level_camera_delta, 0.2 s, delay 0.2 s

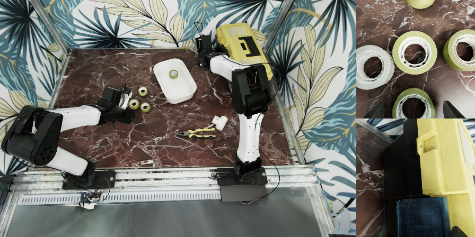R 210 701 719, 52 50 69, 66 -75 5, 66. L -229 818 470, 19 84 50, 94 0 -35, 63. Camera 842, 1 88 47, 100 -1 0

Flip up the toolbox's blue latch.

R497491501502494467490 L500505499499501501501
